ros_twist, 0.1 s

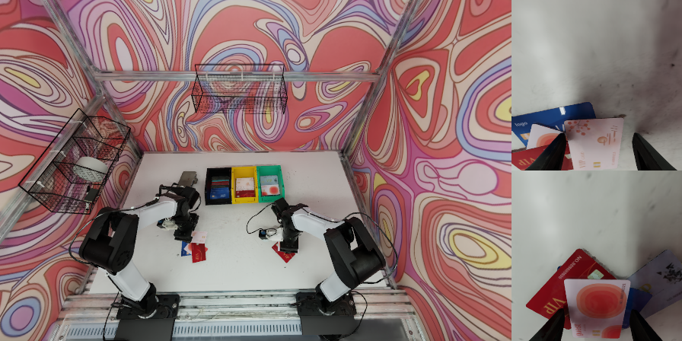R 212 -194 20, 1 0 -100, 99 -12 1, 62. L 263 207 19, -2 -1 -100, 99 -11 -2, 61. Camera -127 -58 908, 63 -1 -77, -1 -100 0

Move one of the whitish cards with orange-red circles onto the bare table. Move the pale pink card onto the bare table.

right_twist: {linear: {x: 0.002, y: 0.003, z: -0.003}, angular: {x: 0.00, y: 0.00, z: 0.00}}
right_gripper: {position: 0.061}
left_twist: {linear: {x: 0.000, y: 0.000, z: 0.000}, angular: {x: 0.00, y: 0.00, z: 0.00}}
left_gripper: {position: 0.061}
